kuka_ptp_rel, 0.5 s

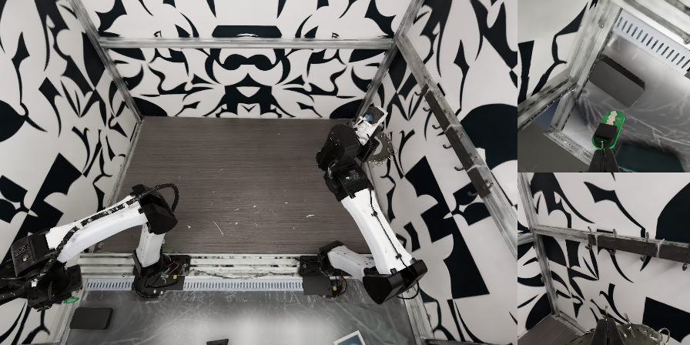R joints 21 60 71 -10 78 0, 271 -369 456, 56 -83 1, -83 -56 -2, 1. L joints 127 62 71 -78 -1 98, -120 476 220, -19 27 -94, 44 -84 -33, 2. Camera -189 -33 964, 53 -2 -85, 0 -100 2

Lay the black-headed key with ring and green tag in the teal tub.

R: PTP_REL {A1 -10.43, A2 4.93, A3 4.17, A4 -0.83, A5 0.01, A6 0.14}
R: GRIP(0.0)
L: PTP_REL {A1 13.05, A2 7.96, A3 4.63, A4 1.00, A5 -0.22, A6 0.65}
L: GRIP(0.0)
